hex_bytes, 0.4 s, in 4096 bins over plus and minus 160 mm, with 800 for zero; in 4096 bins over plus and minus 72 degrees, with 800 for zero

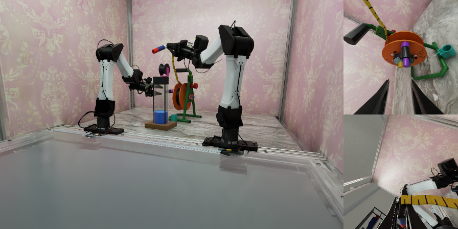R -15 -160 1118, -84 -35 43, -13 88 46, 15. L -72 90 1294, 98 20 -4, -19 83 -53, 43. Camera 273, 0 19 98, 100 0 0

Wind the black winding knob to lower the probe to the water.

800800800800800800FFF8068618108027FC8108CF
